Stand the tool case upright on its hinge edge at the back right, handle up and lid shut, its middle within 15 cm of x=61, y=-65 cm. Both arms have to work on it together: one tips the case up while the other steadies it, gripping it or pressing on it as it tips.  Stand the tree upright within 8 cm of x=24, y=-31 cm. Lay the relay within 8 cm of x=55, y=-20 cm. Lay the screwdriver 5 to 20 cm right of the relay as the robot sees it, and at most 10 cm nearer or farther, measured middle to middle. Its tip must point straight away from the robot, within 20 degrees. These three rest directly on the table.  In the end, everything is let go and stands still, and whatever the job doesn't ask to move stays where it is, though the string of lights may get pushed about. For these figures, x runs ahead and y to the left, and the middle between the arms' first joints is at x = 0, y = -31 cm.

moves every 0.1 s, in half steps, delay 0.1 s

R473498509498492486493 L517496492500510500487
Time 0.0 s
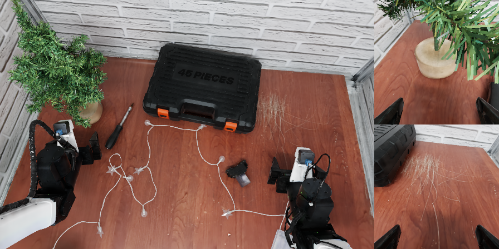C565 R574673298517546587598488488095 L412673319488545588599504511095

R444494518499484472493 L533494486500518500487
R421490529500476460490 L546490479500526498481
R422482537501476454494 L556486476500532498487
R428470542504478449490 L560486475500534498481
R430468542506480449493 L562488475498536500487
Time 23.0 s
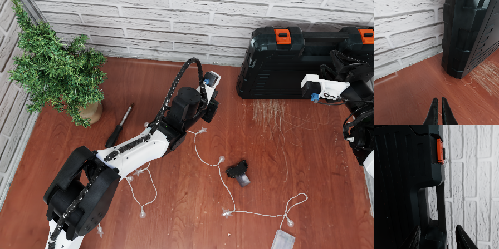C565 R584620349476513596508401515047 L518662350558536574579500438006

R465552439469508530500 L435464477504494504500
R467552437469510532507 L433462475504492504510
R467558437466512534507 L431466475504492504510
R469562439465512530500 L433474475503492506506
R467566437465512532507 L429476476501490506506
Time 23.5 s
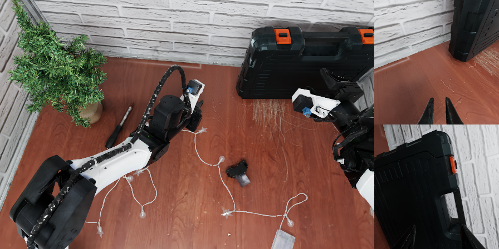C565 R577627338476520595525407526057 L505662342553542574581501441016

R466572433463512532507 L426480472501490508506
R469572437463512530500 L430484471499490508500
R467572435461512532506 L428490470497490510506
R466572433462512534506 L424494468497490510506
R469572435461512530500 L428500470495492511500
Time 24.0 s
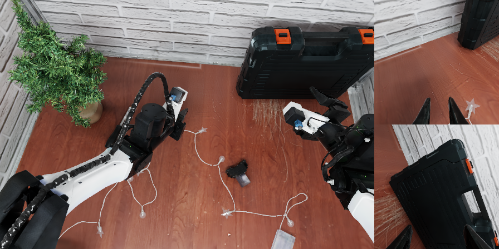C565 R570634328477528593543417535067 L492662335547546575584504446025

R466576431461512530507 L426502468495492511507
R466578429459512533507 L424500466495492513507
R470578431461510530500 L430502467495492513500
R468578429459510531507 L426502468493492513506
R466578427459512533507 L424504466493490513506
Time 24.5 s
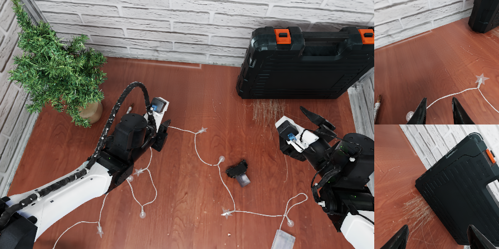C565 R564642317475536590559432543077 L478664328540552575586507450034

R466576429461510528500 L426508468493492513500
R466578427459512531507 L424508466491492513506
R468580425459512531506 L422510466491492513506
R470578427461512528500 L428510468491492513500
R470578425459512529500 L426512466491494513500
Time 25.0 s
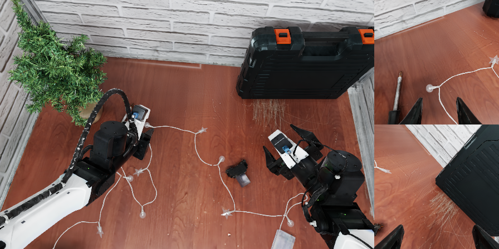C565 R556651307472543586572451549087 L463665321531558575589510455044

R467578423459512531500 L422514466489494513500
R472574427461510526500 L426514468489494513500
R469578423459510527500 L424514468489494513500
R472574427461512526500 L432516469489496511500
R472574427463510526500 L432518469489498511500
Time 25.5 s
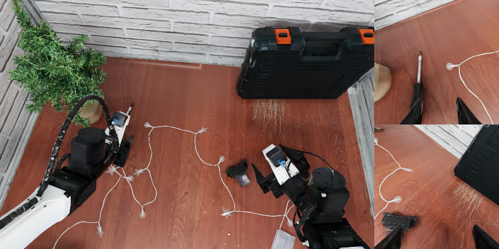C565 R550659296467549580581472551087 L448667316521564574591515461044

R483562441468508518500 L457512477491500507500
R489552451471508513500 L466510482493502507500
R489544455475506513500 L472508483492504505500
R487546451475506511500 L468508483492502505500
R489548453475504509500 L470508485492502505500
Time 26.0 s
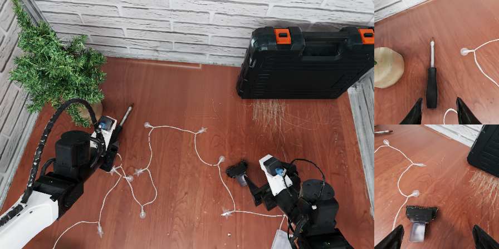C565 R545665289463553576586488550087 L438669313516568572591518463044

R491542459477504507500 L478506486494502503500
R496540464478504504500 L482506486494502503500
R496540462480504504500 L483506488
R496540462480502504500 L483504488
R496540462480502504500 L483504490496502502500
